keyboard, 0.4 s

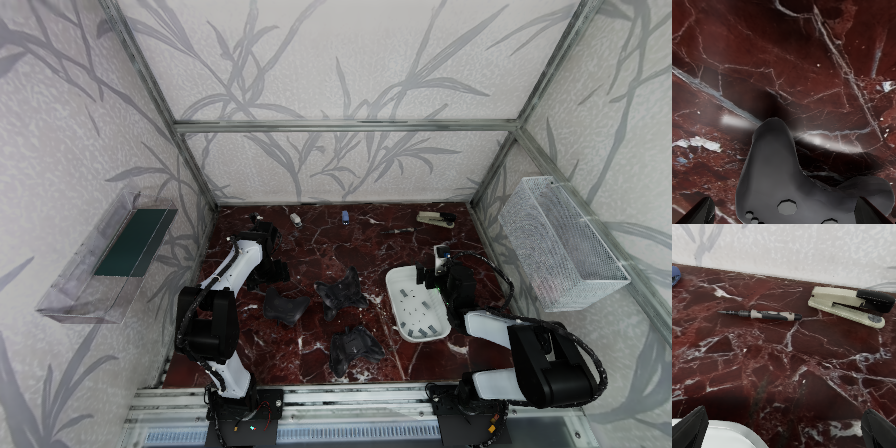R 324 802 470, -9 38 92, 99 -8 13, 93. L -207 822 396, 0 100 0, 96 0 29, 83. Camera 912, 0 79 62, 100 0 0

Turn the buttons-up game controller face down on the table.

L> a1 f2 s1 x1
